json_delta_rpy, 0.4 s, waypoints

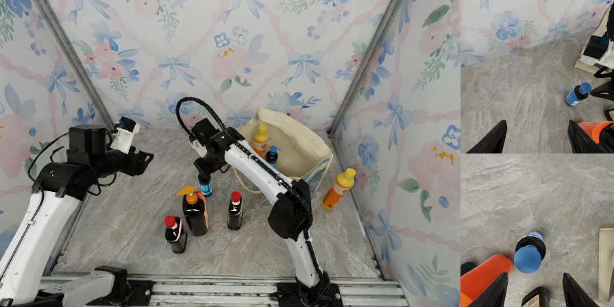R 370 35 189, 30 28 -91, 67 -74 -1, 56. L 323 226 326, 75 -29 -59, -37 -93 -2, 65. Camera -112 -52 856, 64 1 -77, 1 -100 0

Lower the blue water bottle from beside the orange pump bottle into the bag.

{"right": {"position": {"x": 7.2, "y": 15.5, "z": -42.4}, "rotation": {"roll": 0.2, "pitch": 0.1, "yaw": -0.1}}, "left": {"position": {"x": 0.3, "y": -0.2, "z": 0.0}, "rotation": {"roll": -0.1, "pitch": 0.0, "yaw": 0.0}}}
